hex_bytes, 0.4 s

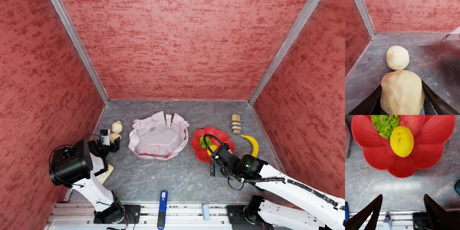R 239 689 224, 1 94 34, 100 2 -6, 79. L -355 756 432, 11 36 92, 99 -3 -11, 66. Camera 798, 1 77 63, 100 -1 0

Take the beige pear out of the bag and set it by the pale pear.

7AF7B485B8167FD7D52B07918048287FC80180C5F4
